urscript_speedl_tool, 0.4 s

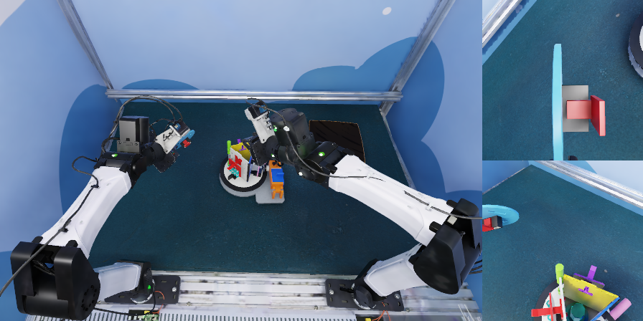R 24 571 462, -55 51 66, 78 3 63, 30. L -206 638 490, 27 65 71, 66 41 -63, 4. Camera 847, 0 82 57, 100 0 0

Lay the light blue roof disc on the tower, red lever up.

speedl(in_tool([-0.016, 0.016, 0.013, -0.08, -0.37, 0.04]), a=5) # right
rq_move(173) # right
speedl(in_tool([0.090, 0.090, -0.028, -0.92, 0.06, -1.02]), a=5) # left
rq_move(255) # left
